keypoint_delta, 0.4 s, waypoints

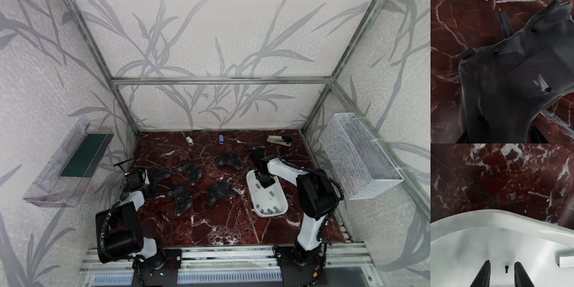R 272 886 432, 23 96 14, 41 3 -91, 21. L -343 886 392, -11 84 52, 95 -6 29, 51. Camera 912, 0 79 62, 100 0 0

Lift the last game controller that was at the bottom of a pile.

R500500500498499504502500496 L496504502448500493526493514
